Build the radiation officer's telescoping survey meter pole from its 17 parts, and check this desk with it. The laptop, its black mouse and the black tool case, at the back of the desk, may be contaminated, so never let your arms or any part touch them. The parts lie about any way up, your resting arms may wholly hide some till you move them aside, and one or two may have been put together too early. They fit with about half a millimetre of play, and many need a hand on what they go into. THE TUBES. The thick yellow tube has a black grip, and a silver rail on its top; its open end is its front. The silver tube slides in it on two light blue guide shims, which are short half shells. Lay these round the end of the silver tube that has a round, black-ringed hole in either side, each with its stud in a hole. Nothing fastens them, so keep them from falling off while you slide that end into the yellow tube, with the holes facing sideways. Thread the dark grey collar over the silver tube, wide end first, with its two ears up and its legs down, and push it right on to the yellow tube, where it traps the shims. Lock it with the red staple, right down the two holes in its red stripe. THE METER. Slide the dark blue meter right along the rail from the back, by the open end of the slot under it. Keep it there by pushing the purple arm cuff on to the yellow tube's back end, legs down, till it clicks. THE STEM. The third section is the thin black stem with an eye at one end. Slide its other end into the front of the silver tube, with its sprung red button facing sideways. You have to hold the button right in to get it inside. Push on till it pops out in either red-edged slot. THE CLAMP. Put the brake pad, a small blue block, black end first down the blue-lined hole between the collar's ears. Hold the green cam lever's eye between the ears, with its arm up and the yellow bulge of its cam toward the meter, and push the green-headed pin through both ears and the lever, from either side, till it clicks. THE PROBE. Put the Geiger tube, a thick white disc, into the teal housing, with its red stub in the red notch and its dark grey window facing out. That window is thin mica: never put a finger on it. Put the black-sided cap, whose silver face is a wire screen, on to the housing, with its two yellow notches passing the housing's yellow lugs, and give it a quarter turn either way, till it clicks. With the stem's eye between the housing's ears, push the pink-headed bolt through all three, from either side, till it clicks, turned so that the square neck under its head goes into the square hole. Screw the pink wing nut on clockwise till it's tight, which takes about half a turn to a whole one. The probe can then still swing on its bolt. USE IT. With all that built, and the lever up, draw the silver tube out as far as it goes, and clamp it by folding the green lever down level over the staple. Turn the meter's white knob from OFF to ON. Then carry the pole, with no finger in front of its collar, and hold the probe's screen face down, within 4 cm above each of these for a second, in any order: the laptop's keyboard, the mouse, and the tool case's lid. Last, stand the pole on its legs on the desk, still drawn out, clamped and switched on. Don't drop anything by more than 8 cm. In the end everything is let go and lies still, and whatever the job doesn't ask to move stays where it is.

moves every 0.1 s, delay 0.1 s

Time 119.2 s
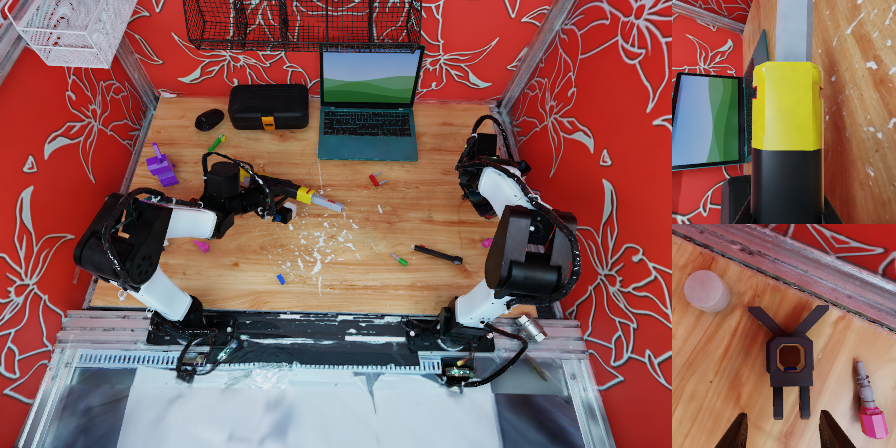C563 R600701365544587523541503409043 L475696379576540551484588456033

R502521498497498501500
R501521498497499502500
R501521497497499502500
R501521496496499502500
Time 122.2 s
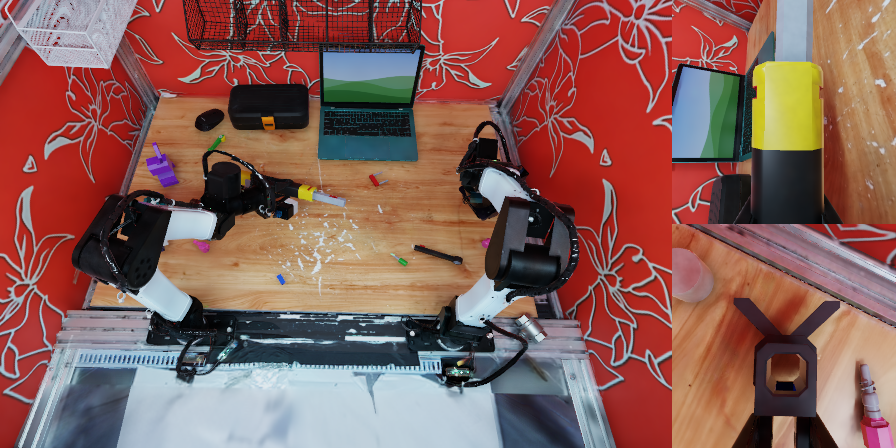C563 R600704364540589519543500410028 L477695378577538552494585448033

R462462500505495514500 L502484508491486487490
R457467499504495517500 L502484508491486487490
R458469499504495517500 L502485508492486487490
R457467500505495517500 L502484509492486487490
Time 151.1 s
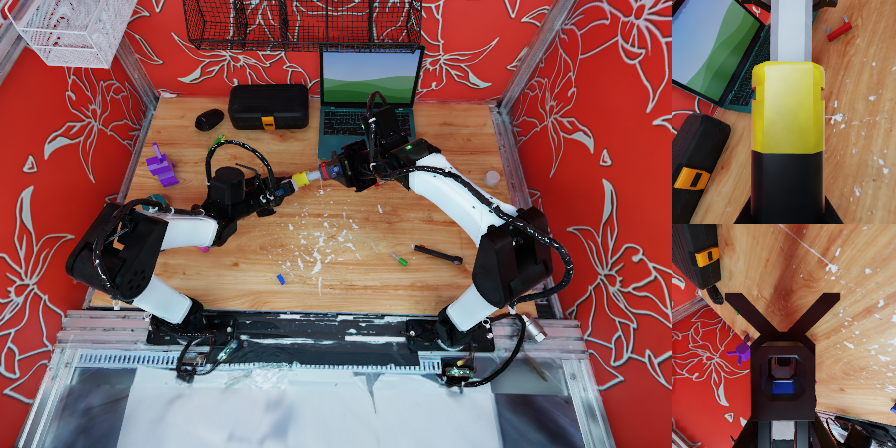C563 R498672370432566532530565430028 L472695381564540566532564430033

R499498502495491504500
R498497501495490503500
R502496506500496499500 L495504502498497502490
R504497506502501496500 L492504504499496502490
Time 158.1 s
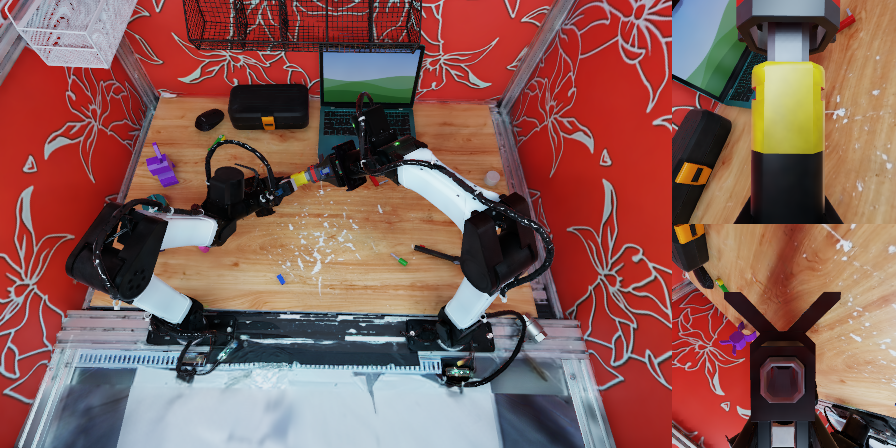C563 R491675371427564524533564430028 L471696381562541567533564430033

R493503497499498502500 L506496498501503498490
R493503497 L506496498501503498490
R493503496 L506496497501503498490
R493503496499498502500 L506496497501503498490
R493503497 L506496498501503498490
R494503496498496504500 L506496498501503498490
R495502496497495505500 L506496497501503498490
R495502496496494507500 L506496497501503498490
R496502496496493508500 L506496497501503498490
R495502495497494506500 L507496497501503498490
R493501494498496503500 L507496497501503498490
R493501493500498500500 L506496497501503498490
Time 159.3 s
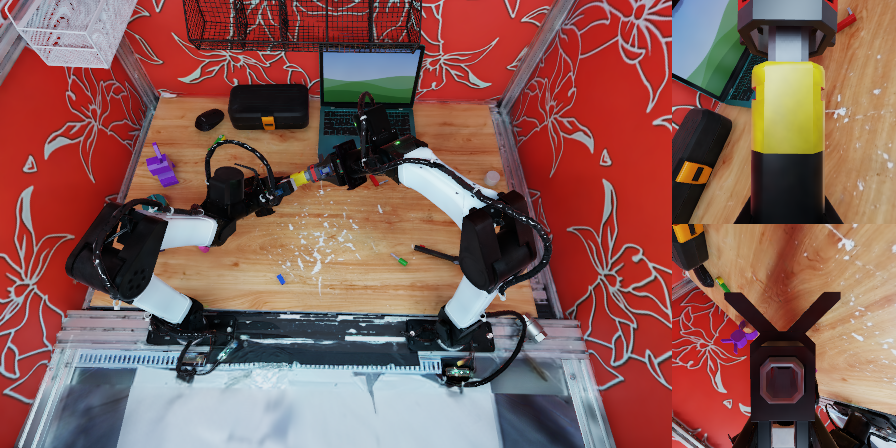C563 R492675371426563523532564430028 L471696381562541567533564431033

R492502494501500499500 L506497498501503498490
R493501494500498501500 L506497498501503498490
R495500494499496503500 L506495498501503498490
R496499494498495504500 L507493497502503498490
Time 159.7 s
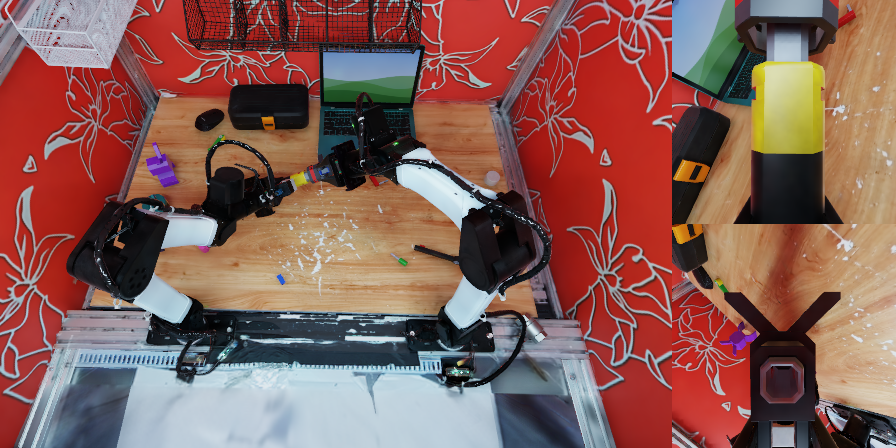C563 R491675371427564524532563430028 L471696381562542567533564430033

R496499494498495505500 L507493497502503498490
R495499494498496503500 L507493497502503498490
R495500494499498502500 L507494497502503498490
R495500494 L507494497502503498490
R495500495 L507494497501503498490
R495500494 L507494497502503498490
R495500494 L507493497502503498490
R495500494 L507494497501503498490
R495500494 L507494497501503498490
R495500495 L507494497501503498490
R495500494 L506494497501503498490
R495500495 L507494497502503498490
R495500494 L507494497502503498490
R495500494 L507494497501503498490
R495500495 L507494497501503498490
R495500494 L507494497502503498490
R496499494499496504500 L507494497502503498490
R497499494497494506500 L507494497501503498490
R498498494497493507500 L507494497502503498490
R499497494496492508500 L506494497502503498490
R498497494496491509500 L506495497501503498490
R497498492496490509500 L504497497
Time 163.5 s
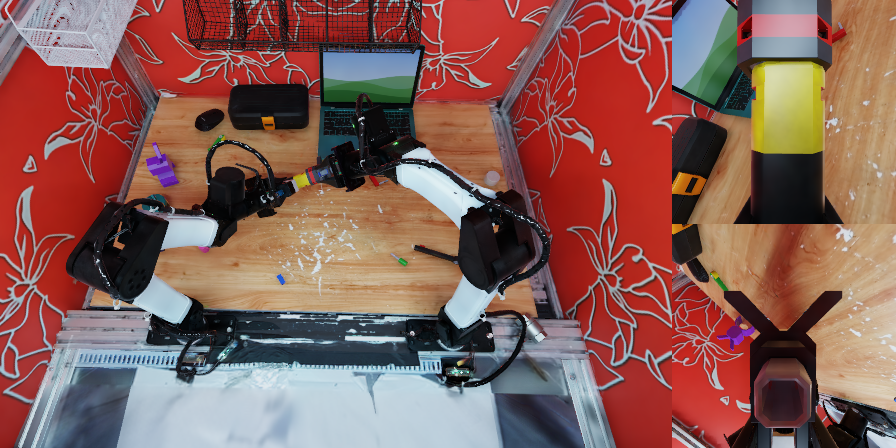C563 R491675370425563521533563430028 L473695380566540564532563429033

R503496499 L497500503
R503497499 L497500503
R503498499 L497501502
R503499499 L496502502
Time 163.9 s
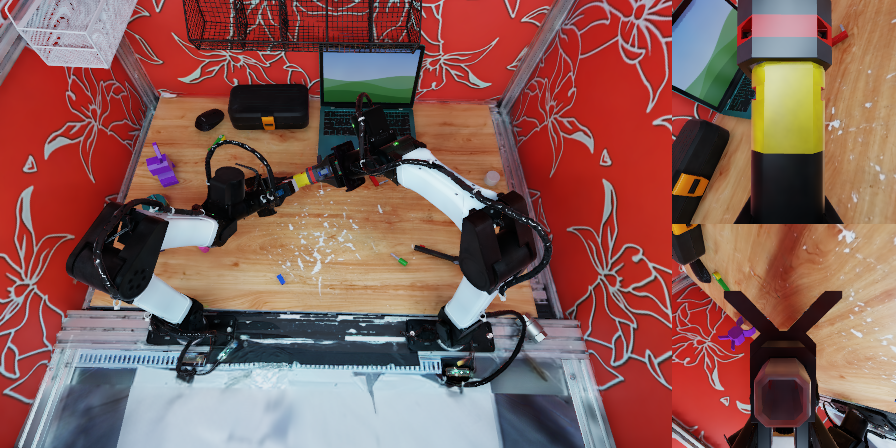C563 R491675370425563522533564430028 L474694380566538565532564430033

R503500499 L496504502499497502490
R502501499 L496504502499497502490
R502501499 L496505502499497502490
R502502500 L495505502499497502490
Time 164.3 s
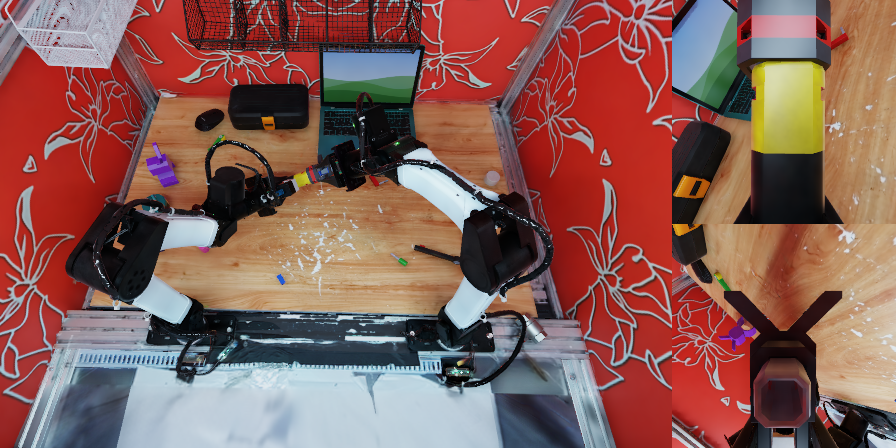C563 R491674370425563522533564430028 L474694380566538565532564430033

R501501500 L495505502499497502490
L495504502499498502490
L496504502499498502490
L496504502499498502490
L496504502499498502490
R502499499500501500500 L496504501498498501490
R502498498 L496504501
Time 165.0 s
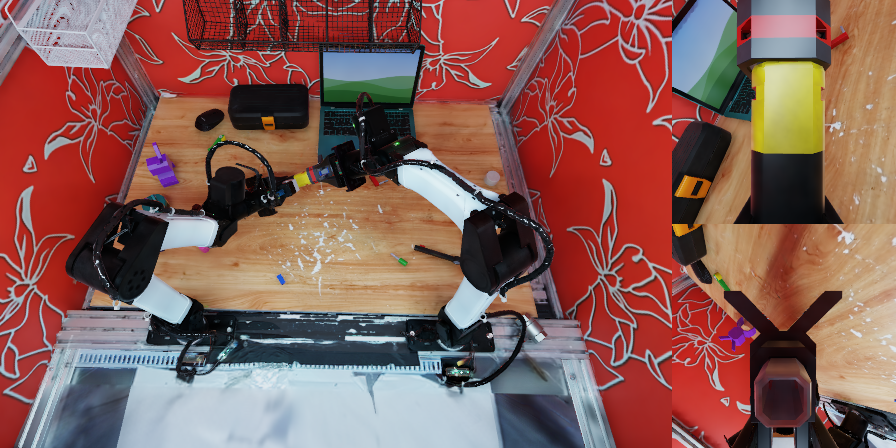C563 R491674370426563522533564430028 L474694380566538565531565430033

R502497497501502500500 L496504501
R502495496 L496503502
R501494497 L496502502
R501494499 L496502502
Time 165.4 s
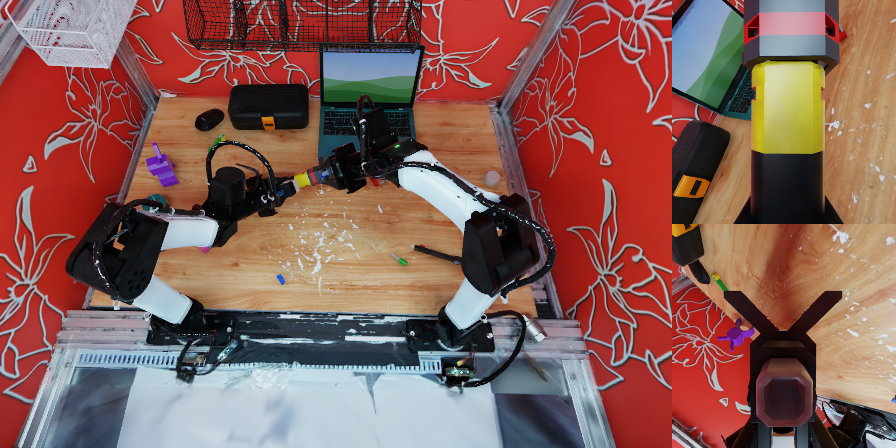C563 R491675369426563522533564430028 L474694380566539565531564430033

R501495500 L497502502
R501495500 L498502501
R501495500 L499502501
R501495500 L499502501
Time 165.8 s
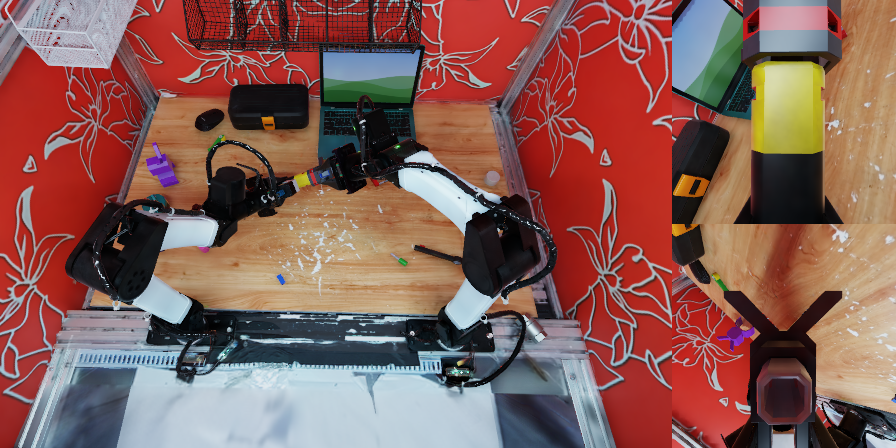C563 R491675369426563523533564430028 L474694380566539565531564430033

R501495500 L499502501
R500497500
hold
hold
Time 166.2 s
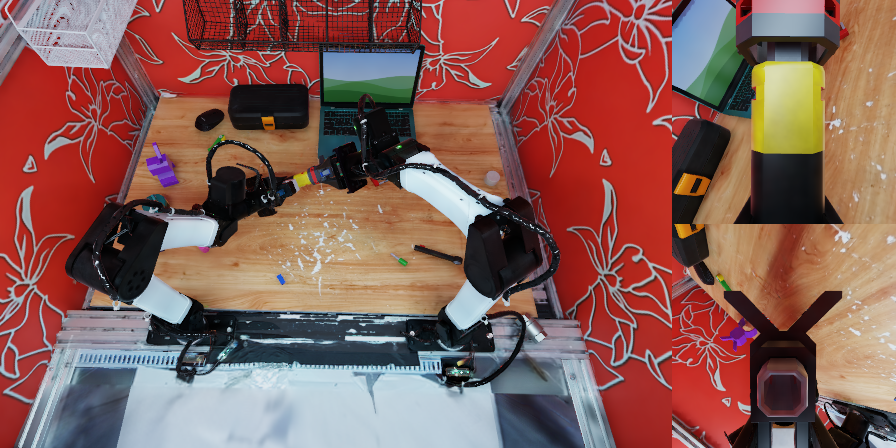C563 R492674369426563524532564430028 L474694380565539565531564430033

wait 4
R499501501
R499502501499499501500
R498502501
R497503501499498501500
R497503501
R496504501
R495504501
R495504501
R494505501
R493505501
R492506501
R492506501
R491505501499498502500
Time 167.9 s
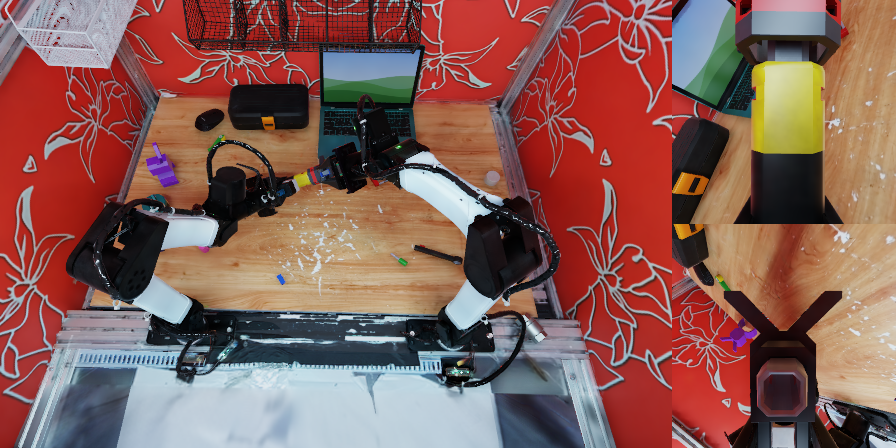C563 R491674369426563524532564430028 L474695380565540565532564430033

R491505501499498502500
R491505501499498502500
R491505501499497502500
R492505501499497502500
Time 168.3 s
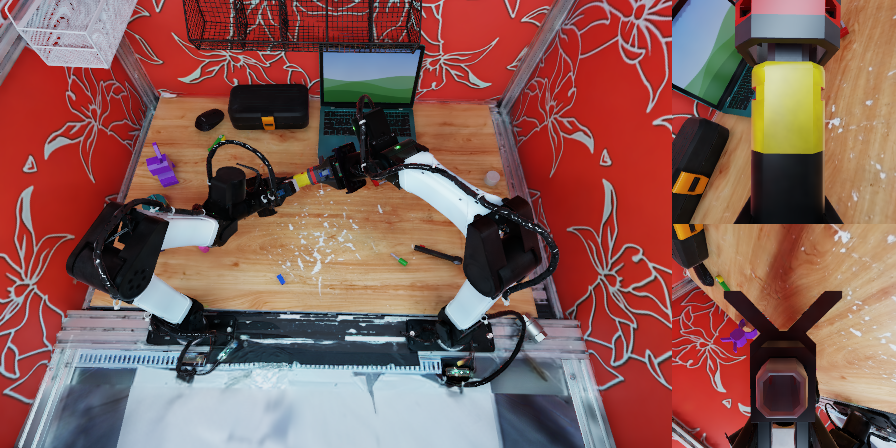C563 R491674369426563525531564430028 L473695380565540565532564430033

R492505501499497502500
R493504500499498502500
R494504500
R496502500
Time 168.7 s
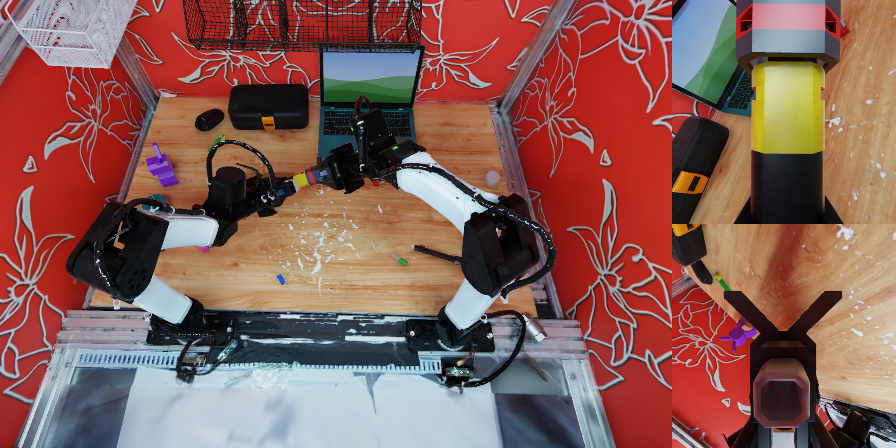C563 R490675369426563524532564430028 L473695381565540565532564430033

R497501500 L501498499
R498501499 L502498498
R498500498 L502498499
R499500498 L501497499
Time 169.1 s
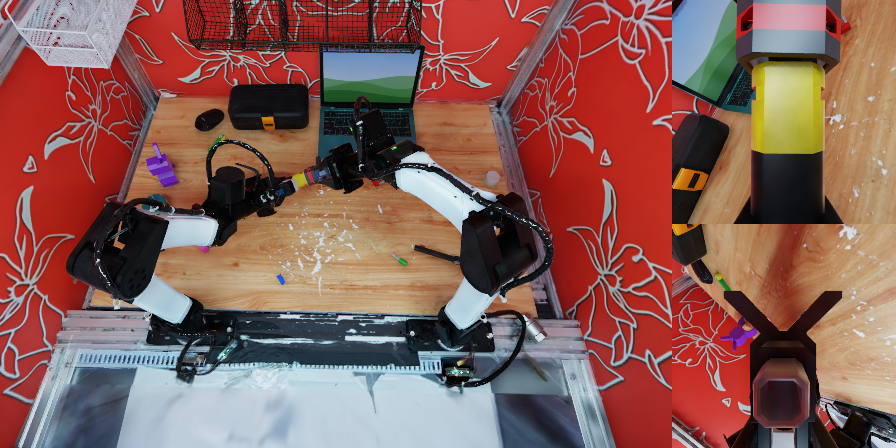C563 R490675369425562523532564430028 L473695381564540565532563430033

R499500498 L501497499
R499499498 L502497499
R499500498 L501497499
L501497499
L501497499
L501498499
L501497499
L501497499
R499500499 L501498499
R499501500499498500500 L501498499
L501498499
L501498499
R499501500 L501497499
R500501501 L502497500
L502496500
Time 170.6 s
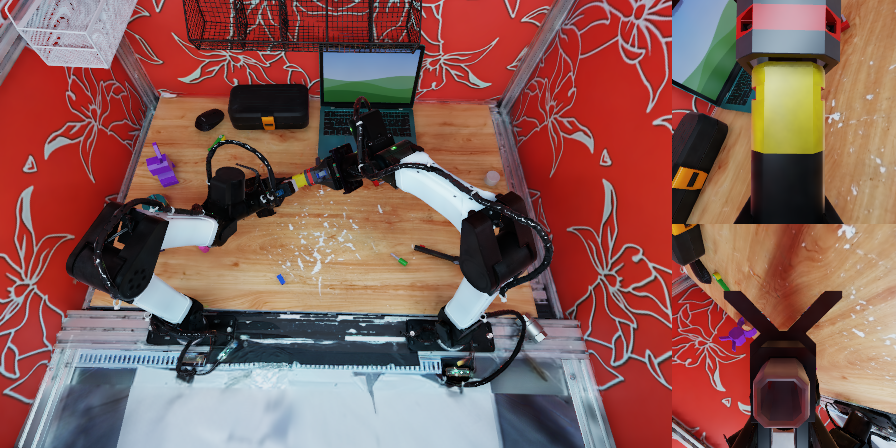C563 R489676369425562523532564430028 L472696380564541565532563429033

R500500502 L502496501
R500500502 L502495501
R500500502 L502495501
R500501503500498501500 L502495501
R500501503 L502495501
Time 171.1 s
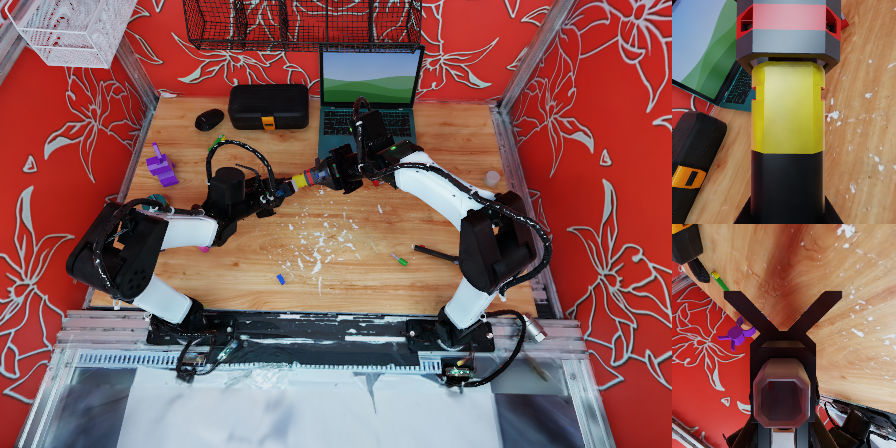C563 R489676369425562522532564430028 L472696380564541565532563429033

R500501503 L503495501
R500501503 L503495501
R500502503 L503495501
R500502503 L503495501
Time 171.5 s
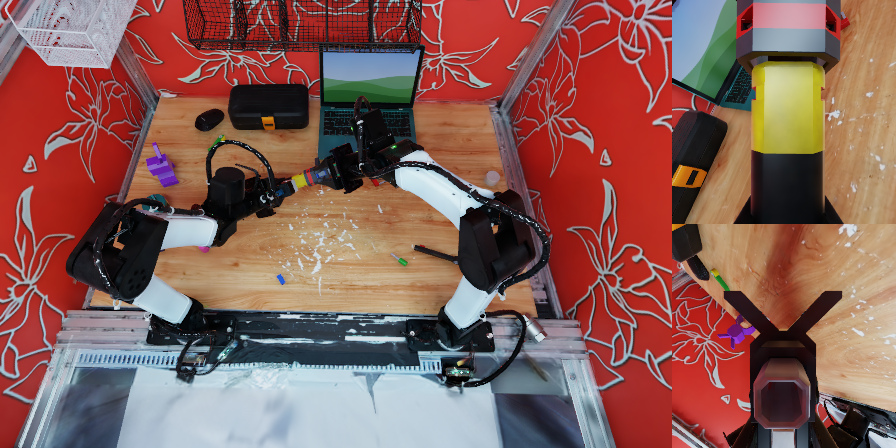C563 R489676370424561521532564430028 L472696381563541565532563429033

R500502503 L503496500
R500502503 L503496500
R500502503 L503496500
R500502503 L503496500
R500502502 L503496500
R500502502 L503496500
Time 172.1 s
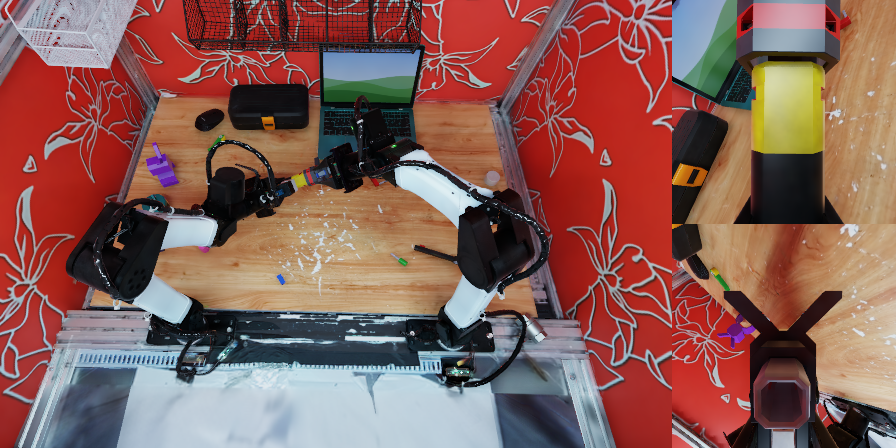C563 R489676370423561520532564430028 L472696381563541566532563430033

L502498500
R502501501
R502501501
R502501501
R502501501
R502501501
R502501502
R502501501
R501501501
R500502501
R498502500501502497500
R497502500501503496500
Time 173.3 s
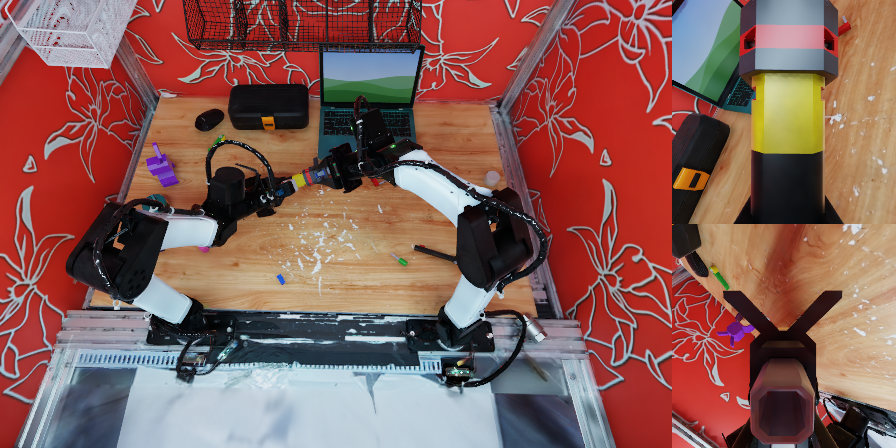C563 R489677370423561520533564430028 L472695381564540566532564430033

R497503500501503496500
R499503502500504497500
R500503503499503499500 L498502501
R501503503498502500500 L497502501
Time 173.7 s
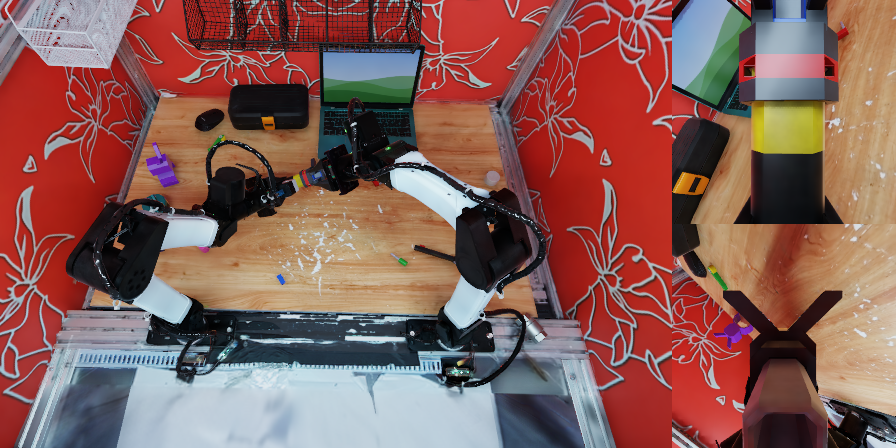C563 R487677369425562521534564431028 L473694380565539565532564430033

R501503504498500502500 L497502502
R501504504497499503500 L497502501
R500504504497498503500 L497503501
R500504503497498503500 L497503501
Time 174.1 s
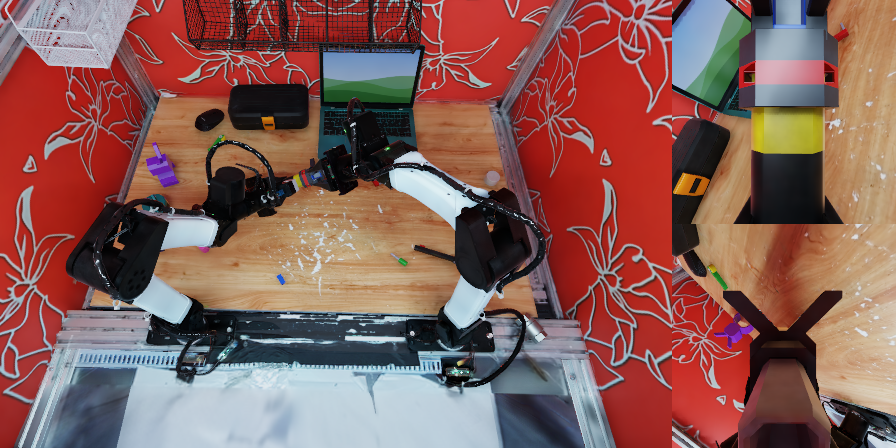C563 R486677369424562520534564431028 L473694380565539565532564430033

R499503502498500502500 L498501501
R497503501499501500500
R496503501500502499500
R495503501501504497500
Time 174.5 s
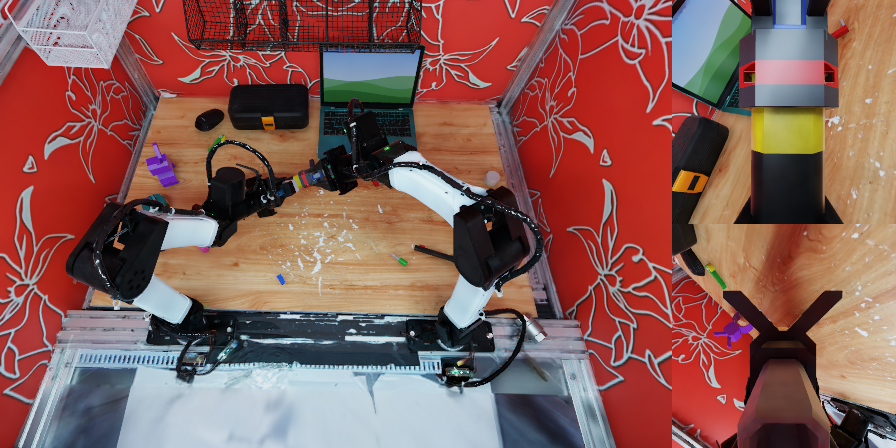C563 R486678369424561520534564431028 L473695380565540565532563430033

R495504501500503498500
R497504501499502500500
R499504502498500502500 L498501501
R498504502497498503500
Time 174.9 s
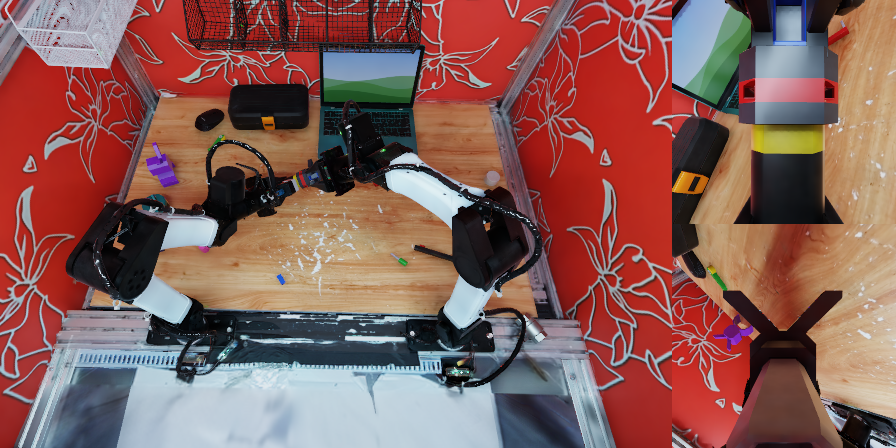C563 R485678369425562522534564431028 L473695380565540565532563430033

R498505501497498503500 L499501500
R497505501496498503500
R497504500497499502500
R495504499498500501500
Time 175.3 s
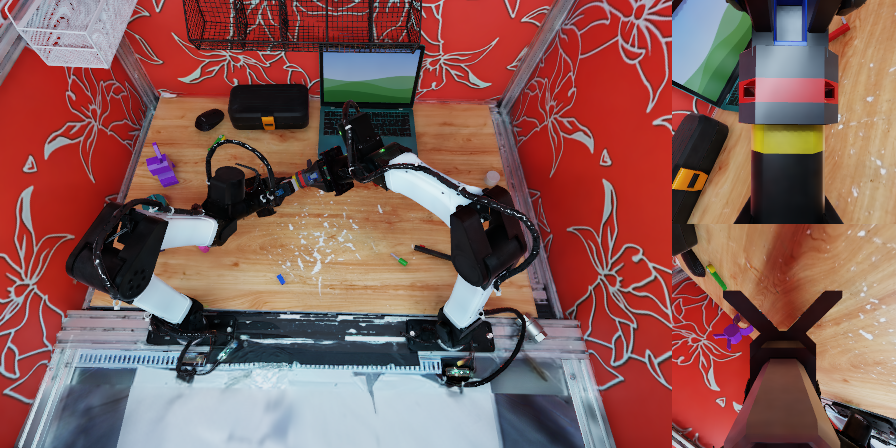C563 R484679369424562521533564431028 L472695381564541565532563429033

R496503499
R496503499
R496503499
R496503499
R496503499
R496503499
R497502499 L501498500
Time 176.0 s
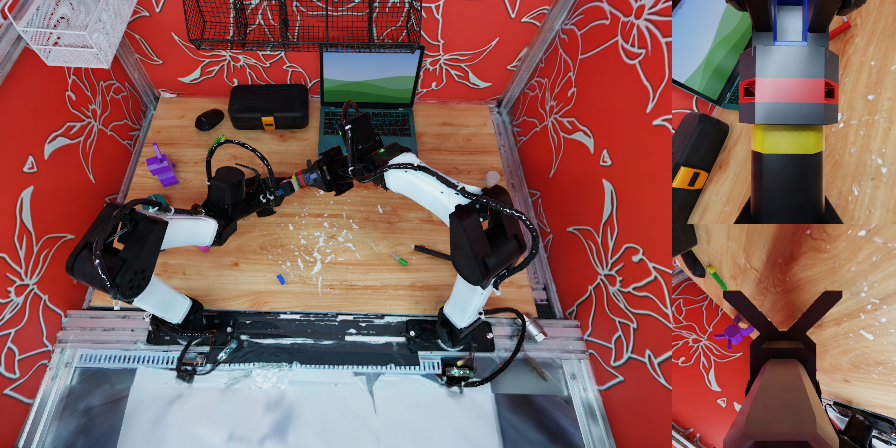C563 R484679370424562521533564431028 L472695381563541566532563430033

R497502498 L502498499
R497502498 L502498499
R497502498 L502498499
R497502498 L502499499
R497502498 L502499499
R497502498 L502499499
R498501499 L502499499
R499500499500500500500 L502499499
R498500499500500500531 L502499499
R498500499500500500531 L502499499
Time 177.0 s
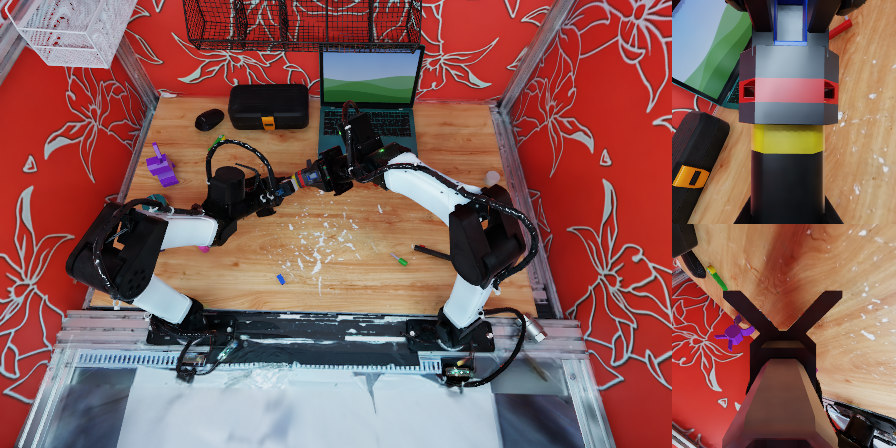C563 R483679370424561521533564430034 L473695381564540565532564430033

R501500500500500500518 L497504500
R507497504 L486515505495493504490
R507497503 L486515504495493504490
R507497503 L488515503495494504490
R517488499 L488515503495494504490
R529479496 L489515503495494504490
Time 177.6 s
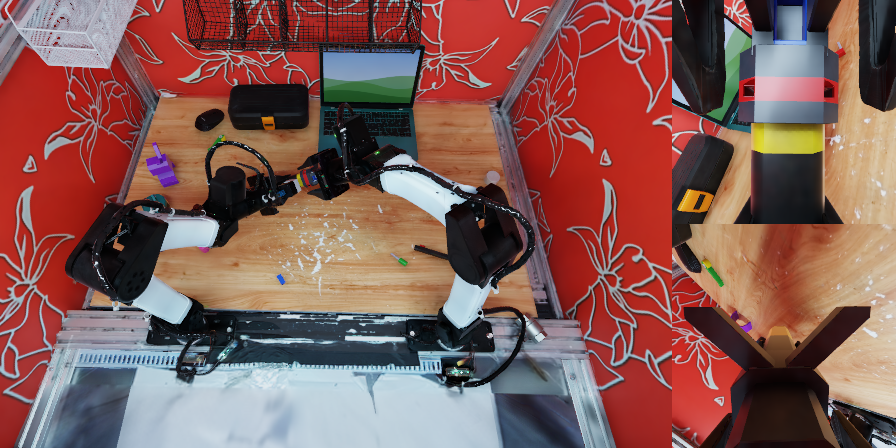C563 R481680369423561519533564431058 L476691380569535564531566431033

R532477495 L491514502495495504490
R538475493 L494511500496497503490
R541481490 L497508499497499502490
R547487490 L499505499
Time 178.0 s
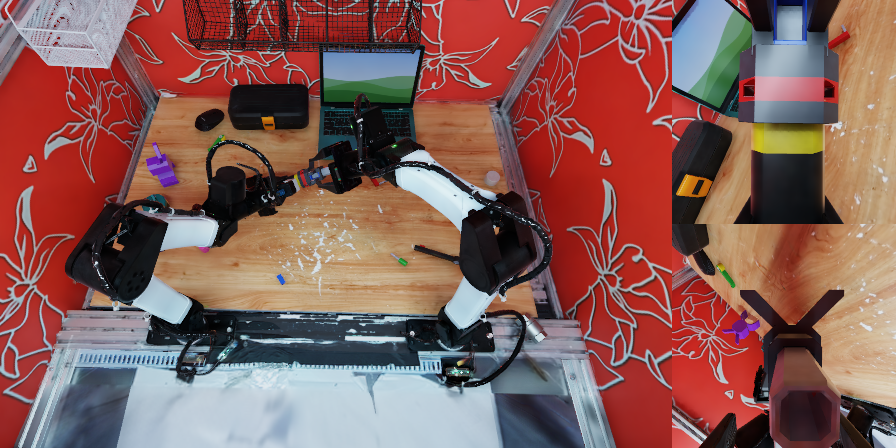C563 R490673369423559522531565431058 L474694380565539565532564430033

R537493490498499497500 L500502499
R537493489499498497500 L503502497496502501490
R538493489499497498500 L506503495491503503490
R545490489499497498500 L509503493488504504490
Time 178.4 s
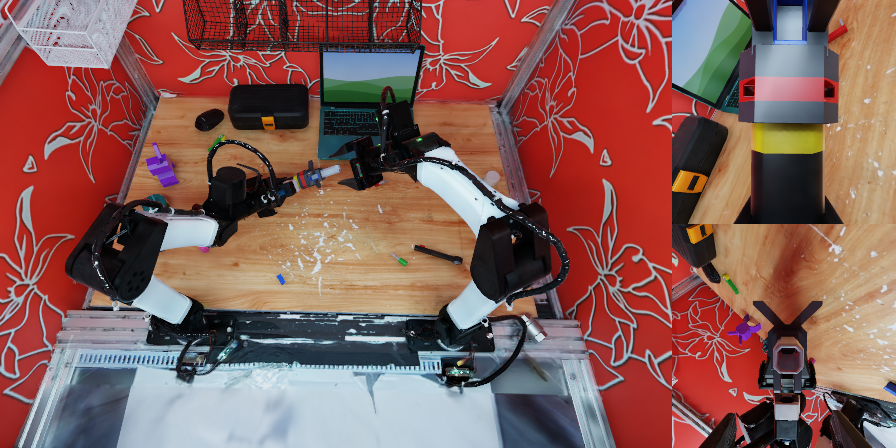C563 R501670369423560522531565430058 L473696380564542564531563428033

R538490491 L510499493490505502490
R522492488500497499500 L512500488487506503490
R507493488501496499500 L516503483482508504490
R502492489501497500500 L520503479478510505490
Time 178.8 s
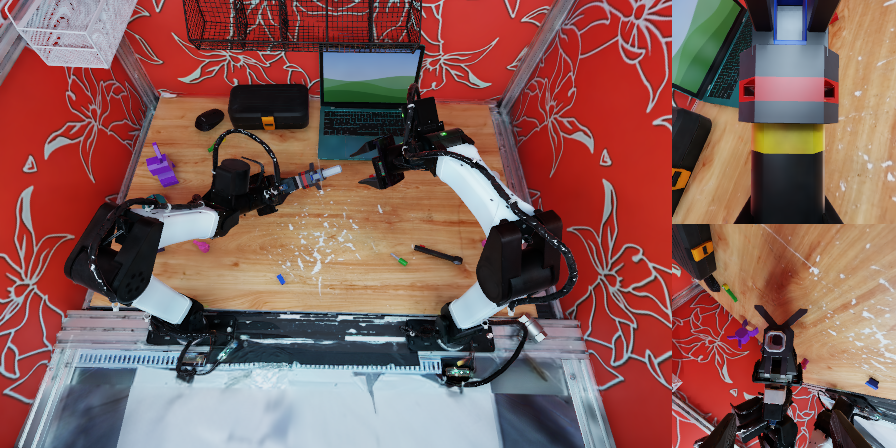C563 R512669369424561522531563429058 L474697380562552559528555421033

R502492492 L522504476476512505490
R502491493 L520509472474512506490
R502492493 L519516469471512507490
R502492494 L518522466468512508490
